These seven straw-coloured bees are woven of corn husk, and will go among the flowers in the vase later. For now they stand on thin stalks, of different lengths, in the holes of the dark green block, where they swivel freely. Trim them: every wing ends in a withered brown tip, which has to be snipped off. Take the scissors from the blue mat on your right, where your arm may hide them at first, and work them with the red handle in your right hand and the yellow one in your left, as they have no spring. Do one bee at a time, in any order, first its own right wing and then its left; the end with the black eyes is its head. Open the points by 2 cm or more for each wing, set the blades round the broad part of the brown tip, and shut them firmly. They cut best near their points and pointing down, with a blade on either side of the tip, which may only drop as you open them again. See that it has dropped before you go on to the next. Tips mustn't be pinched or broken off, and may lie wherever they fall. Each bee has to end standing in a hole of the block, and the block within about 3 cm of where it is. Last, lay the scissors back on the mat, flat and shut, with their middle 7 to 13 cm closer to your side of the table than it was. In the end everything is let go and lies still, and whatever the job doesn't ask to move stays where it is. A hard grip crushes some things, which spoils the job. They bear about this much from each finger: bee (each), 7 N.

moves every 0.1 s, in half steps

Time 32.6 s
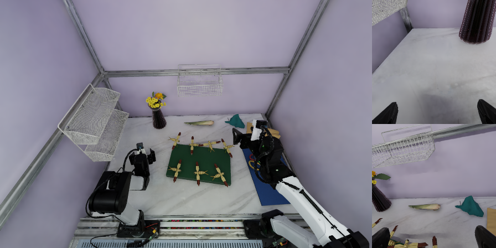C549 R562646369478513597596518519093 L424702374471533590596509528094

R500500500498498498460 L500496500500502502460
R500502500494496496460 L500492500498506502460
R504506498487490489460 L506478494496514504464
R508504498481484483479 L513462491496520508485
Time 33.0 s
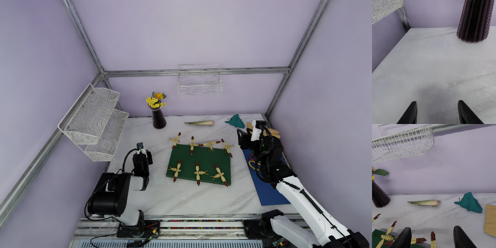C549 R563648369477518596597517520040 L424701374474534590596509525044

R518508495477478479488 L519444479495526510492
R521520489471472474500 L530442470489532513500
R525540483469468474500 L538448460485534513500
R523550479467466474500 L545454454481534513500
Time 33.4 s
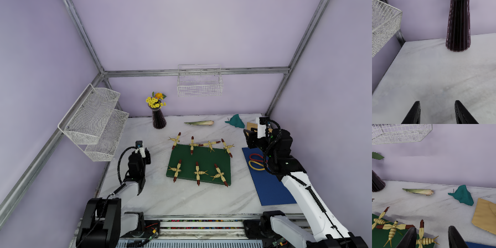C549 R571650369473533591596509525033 L428688369484531594598513512040

R525556477467466476500 L547460453481532513500
R525552475471466478500 L551458451481530513500
R511534479481470485500 L540476462483524511500
R513532477483472485500 L540474462483522511500
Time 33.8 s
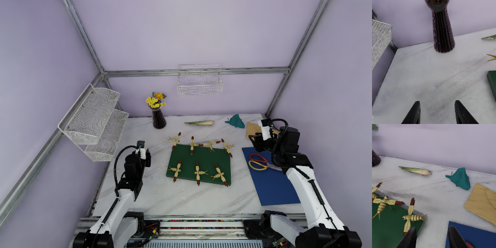C549 R578659367469549581594505533033 L434680363495534594598518499040

R519532479483472485500 L542470458483522511500
R521526483485476487500 L540464460487520509500
R527532484483476485500 L541452456491520510500
R527538480483472485500 L541454452487520509500
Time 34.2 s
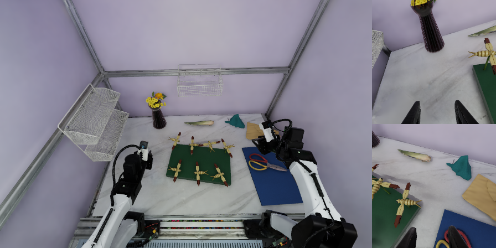C549 R583665365466559573591501541033 L440674357503538593597521488040

R529534482483474485500 L541458452487520509500
R533540480483474485500 L541452448489520509500
R531542478481472485500 L541454446489520511500
R535544476481472485500 L543452442489520513500
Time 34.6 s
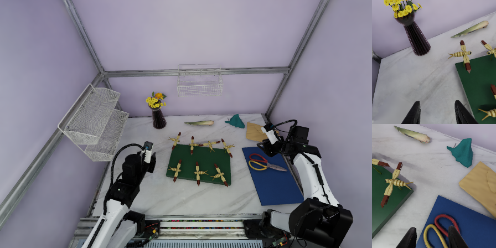C549 R592673364466569564588498548033 L449665350514541590594523475040

R537548476479470485500 L541448442489518513500
R537550476477470485500 L537450440489516513500
R533546476477472487500 L529454444491514514500
R535550476475472483500 L529458446491514514500
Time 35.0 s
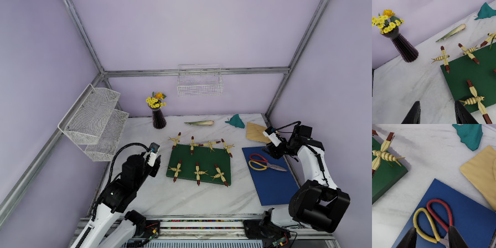C549 R599681362466579551582498558033 L459656341525544587588527461040

R536550474475472483500 L527462449489514513500
R533546476477476483500 L522466457491512512500
R529542476477476483500 L516474465491510512500
R523536477477478485500 L512482471491508512500
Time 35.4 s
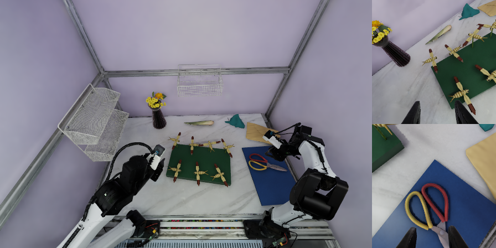C549 R605689360469587539575497566033 L465650334532548582582530451040

R519530481479480487500 L511482477491508512500
R517528481481484489500 L509482480494506508500
R509520480482488493500 L503488488496502506500
R505516482484490495500 L501490490498504506500
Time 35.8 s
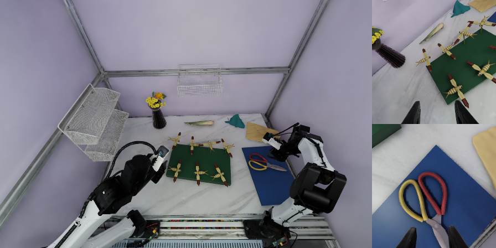C549 R609693359473591531570496572033 L468648331535552578577531445040

R503514484484490495500 L500488492498504506500
R503516486482488495500 L506484492498508504500
R503518486480488493500 L511482491500510504500
R499514486482490495500 L509486490500510504500
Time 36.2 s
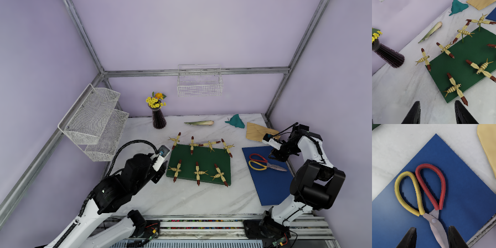C549 R611695359476594526567497574033 L468647331535553577576532443040

R493512486484490497500 L509488490500510504500
R491510485484490497500 L508490492498512504500
R491508487486492499500 L506490494500510504500
R489506487488494501500 L504490496500508502500
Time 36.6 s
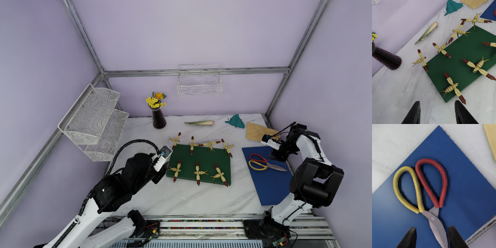C549 R612696358479595522565497576033 L470647330538555575573533439040

R489504487490494503500 L500490496
R489502487492496504500 L498488498
R487502489492496504500 L498488498
R487500489492496506500 L498490498
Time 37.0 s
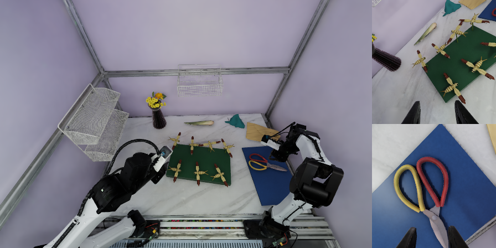C549 R611697358479596520564498576033 L470646330539554574572533438040

R488500491494496504500 L500494498
R492500494496498504500 L500500500
R494500496
R496500498
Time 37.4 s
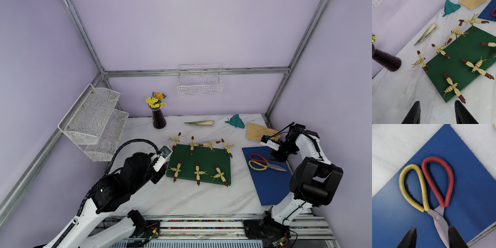C549 R610697357478596517564501577033 L470646329539555574571533438040

hold
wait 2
R498500504498500498500
R500502504496500494500
R497518518489502485500
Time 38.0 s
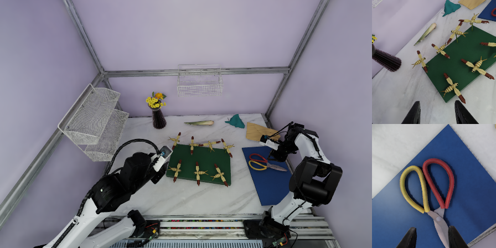C549 R609697358478596516562501578033 L470646329539555574571533438040

R500532528479504477500
R502554540476508471500
R507566545476512469500
R512566539478514469500
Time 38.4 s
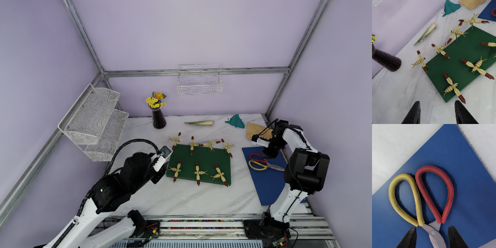C549 R606705364488599504561505579033 L470646329539555574571533438040

R518560537486514473500
R520550531493512478500
R519540523497510482500
R517532519501510486500
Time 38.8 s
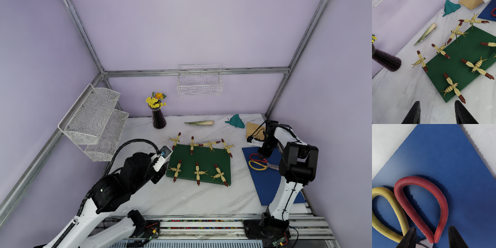C549 R606714368496600497563505578033 L470646329539555574571533438040

R515528517503508490500
R513526515502506492500
R511524511502506492500
R510520505500506494500
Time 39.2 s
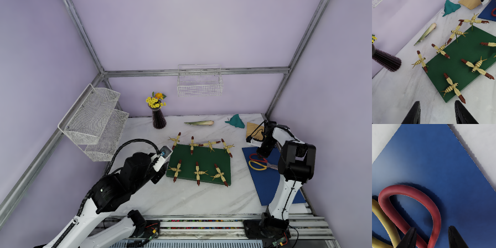C549 R607717370498600499564502577033 L470646329539555574571533438040

R508520502500506494500
R508524498498504496500
R508530496498504496500
R506530492496504496500
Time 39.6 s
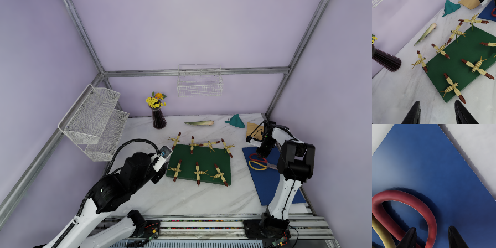C549 R607718371498600500564501577033 L470646329539555574571533438040

R506524492496504496500
R506518492498504496500
R506514492498504496500
R506514492498504496500
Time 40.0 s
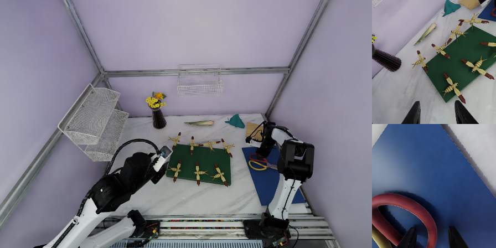C549 R607719371498600500564501577033 L470646329539555574571533438040

R506512492496504496500
R506510492498504496500
R504508494
R504508494
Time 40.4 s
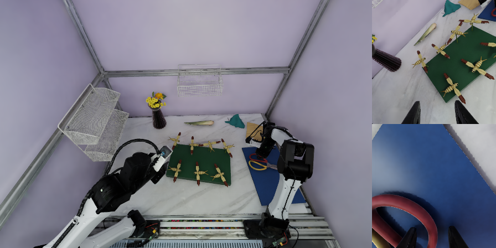C549 R607720371499600500565501576033 L470646330539554574571533438040

R504508494
R504508494
R504508494
R502506494
R502504494
R504504494498502500467
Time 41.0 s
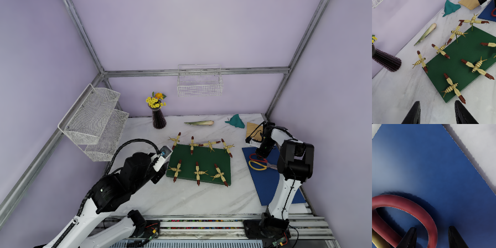C549 R607720371500600500565501576023 L470646330539554574571533438040

R504504494498502500467
R502504494498500500488
R502504492496500500491
R502504492496500500491
R502504492496500500491
R502492498
R500482502
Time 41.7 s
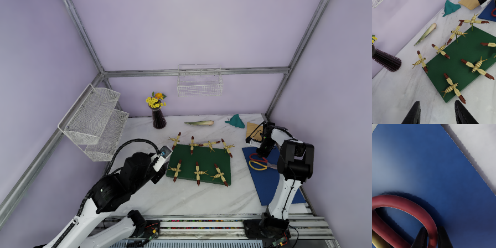C549 R608720371500600500565500576010 L470646330539554574571533438040

R498468502496506506491
R498456500495514512491 L500500500500500504500
R494436502495526520491 L502500500500502506500
R490420503497536526491 L502498500500502506500
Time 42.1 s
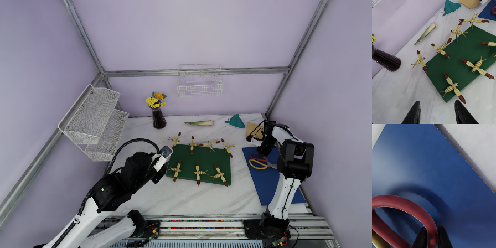C549 R608716371496600496570505571010 L470647330539555574571533438040

R484412501496542532491 L504494500502504508500
R476412493494546536491 L504490500504504508500
R467414488492546540491 L506488500503504510500
R461414488492548542491 L506488500503504510500
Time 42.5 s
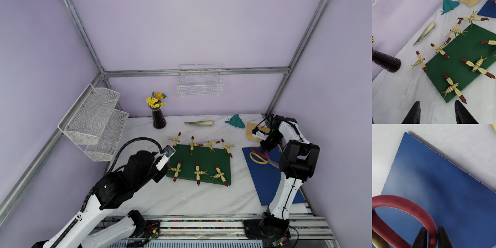C549 R607706372483599497582516555010 L472647331538556573569536436040

R457414487493548544491 L508488502501504512500
R455412489495548544491 L508488502501504512500
R453410489499548544491 L512488505501504512500
R448402493503550544491 L514490503503504512500
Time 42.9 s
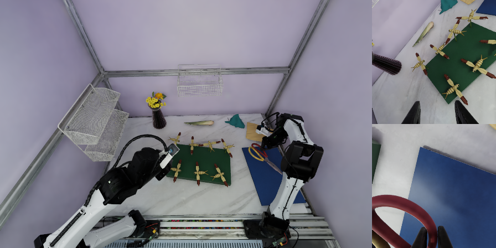C549 R604699370467594498588532534010 L475646332538558572565538435040

R444394495508550543491 L516488505503504512500
R442384497514550543491 L518486507503504512500
R436380494516550543491 L520482509503504512500
R434386492518550543491 L524482509503504512500
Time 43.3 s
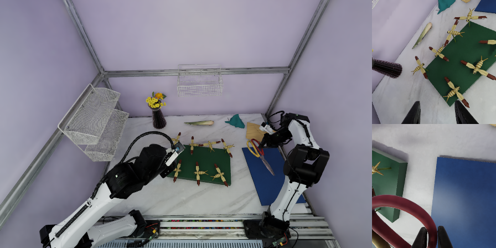C549 R597690369453588508588545513010 L479645334537560571561542433040

R432392498522550541491 L525484511503504514500
R432396504526550542491 L527484512503504514500
R431396510532550540491 L527480514503504514500
R429396514534548538491 L529480514503504514500
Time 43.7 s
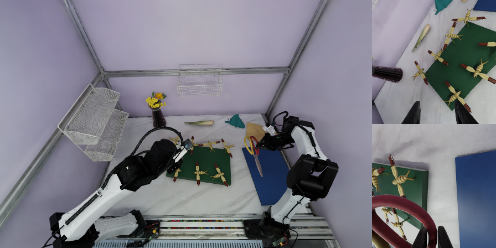C549 R590682365446581525582557492010 L486643337535562570557545431040

R425398518538546536491 L531482516503504514500
R421396521542544534491 L533484514503504516500
R425400524546540533491 L531484514503504516500
R430400528548540529491 L531484514503504516500
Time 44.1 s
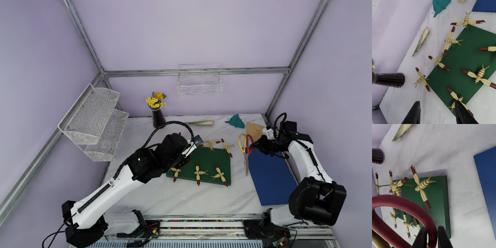C549 R579677362446572544572566480010 L493641341533564570552549430040

R432400530553538525491 L529486514503504516500
R432400530555538523491 L531486514503504516500
R436398530559538517491 L531486514501504516500
R440394535563540514491 L531488514501504516500
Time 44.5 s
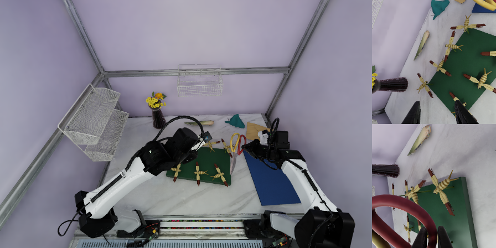C549 R566675360451562560564573477010 L500639344532565569548552429040

R446394537565540512491 L527490512501504516500
R454392537568540510491 L524492509501506518500
R464390538568540510491 L520494509501506516500
R468386536570538510491 L518494507501504516500
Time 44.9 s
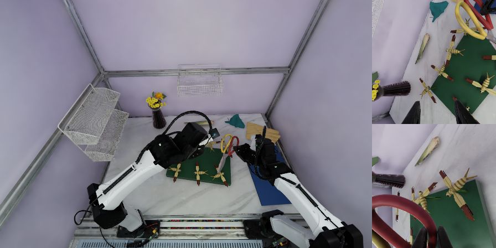C549 R556675359461554575564574480010 L506638347530566569543555428040

R470380534572538508491 L516496505501504516500
R470378532574536510491 L516498505501504516500
R470374530576536510491 L514500505501504516500
R472374528576536510491 L514500505501504516500
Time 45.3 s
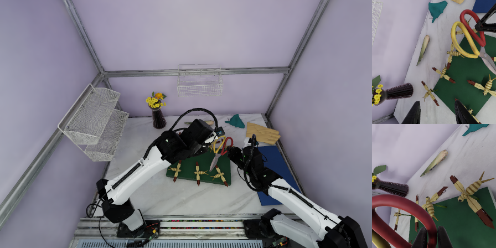C549 R548675360471541586568573488010 L510637350528567568539557428040

R472376526576536510491 L512500505501504516500
R473378522576536510491 L512500505501504516500
R479380521574534510491 L508502502501504516500
R483376517573532512491 L506502500501504516500
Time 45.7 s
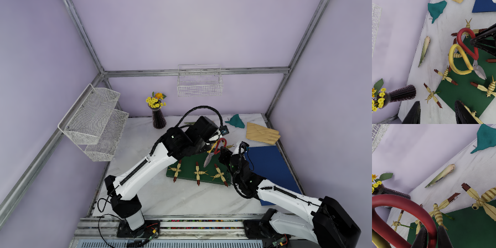C549 R540676361482526595574567496010 L513637352527568568535559427040

R487374513569530514491 L502504498499504516500
R489376509567526516491 L500504498499504514500
R498378506557520519491 L498506498499504512500
R500386502553518521491 L496506496499502512500
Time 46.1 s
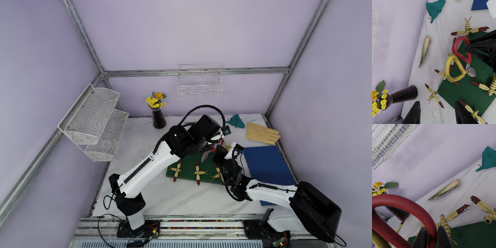C549 R537673363491509599578562501010 L514637352526569568532560427040

R500390498549516521491 L496506498501502512500
R494402496545514519491 L498504498501502510500
R494410494543512516491 L496506498501502510500
R494410494543512518491 L498506498499502510500
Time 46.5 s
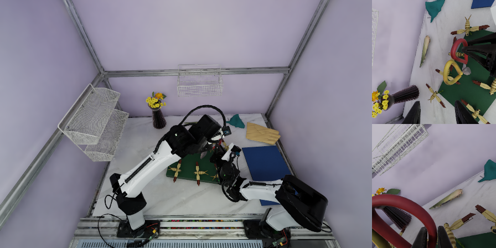C549 R535672363496499600581558504010 L514637352525569568530561427040

R496410494541510520491 L498506498499502510500
R498408492539508520491 L498506498499502510500
R502406492535506524491 L494504496500500508500
R504406492533504526491 L494502496500500508500
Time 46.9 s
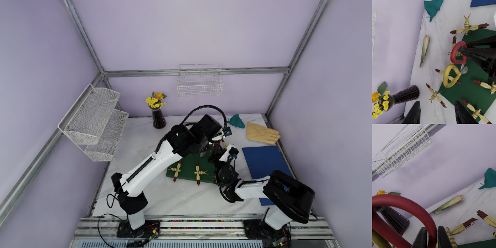C549 R534671363499492600584555505010 L514637353524570567528561426040

R502412494528502528491 L494502496500500506500
R500418494525500525491 L496502496
R498422494523498525491 L496504496
R500430494521498523491
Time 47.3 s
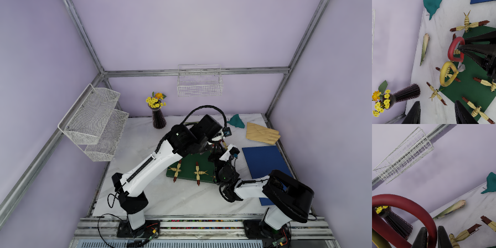C549 R534667363500488599582557507010 L514638352523570567527562426040

R502440494519498521491
R504454494515498517491
R504468494509498511491
R502482496506498506491
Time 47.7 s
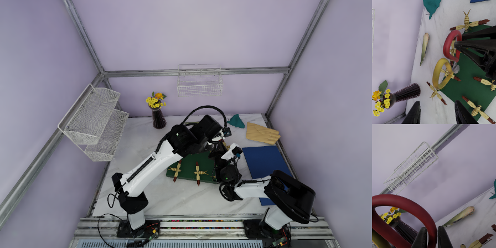C549 R534661363502481598577563511010 L513638352523570567527562426040

R498494500
R496504502
R494508502
R494508502
R496508502
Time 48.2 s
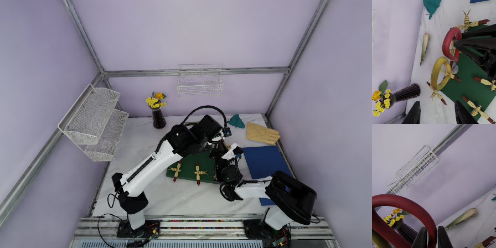C549 R534659362502480598576564512010 L513638352523570567527562426040

R496508502
R496508502
R498508502
R498508502
R498508502
R498508502
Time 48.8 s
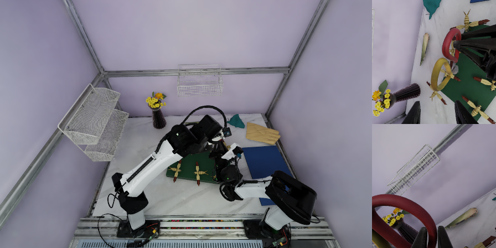C549 R534659363501480598576564512010 L513638352523570567527562426040

R498508502
R500506502
hold
hold
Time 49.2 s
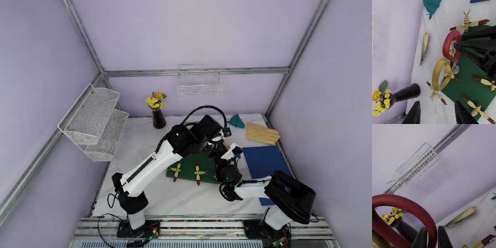C549 R534660363501481598577563512010 L514638352523570567527562426040

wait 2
L502502502
L502504504500498496500
L503516516500498494500
L503528526500498492500
L502528532503498488500
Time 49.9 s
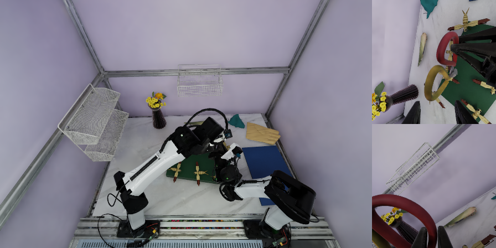C549 R534660363501481598577563512010 L515644354521572566526561425040

L500510534505498484500
L502492530507498480500
L503482520505500482500
R502496498 L501484514505500486500
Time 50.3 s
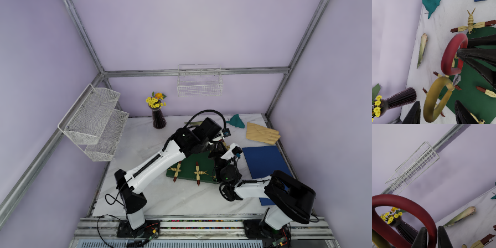C549 R534661363501481598577562512010 L516648359523570568530561427040

L499486512503500488500
L496490508503500490500
L494488504502500492500
L492486500500500494500
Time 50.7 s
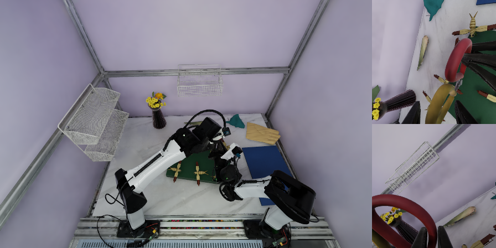C549 R534661363501481598577562512010 L517649361524569568531561427040

L492482498500500494460
L490480497500500494460
L492482496500502494483
R500496500 L492486492498502494490
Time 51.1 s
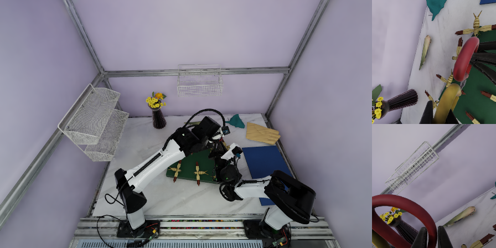C549 R534661363501481598577562512010 L516648362524568569532562428011

R500496500 L492486492498502494490
L494488492498502494490
R500500504498500498514 L498492492
R500504508496502494512 L502496494
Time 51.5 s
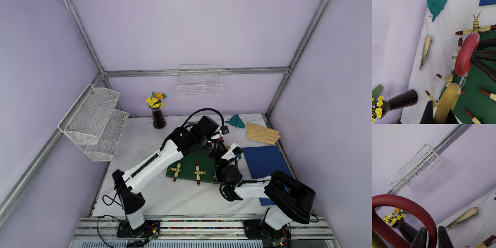C549 R534659363501479598575564513016 L516647361525568568532561427011

R499506514494502492510 L502498496
R495510518493500488500 L500494502
R495514520491500485500 L500492504
R493518520491498483500 L500492504
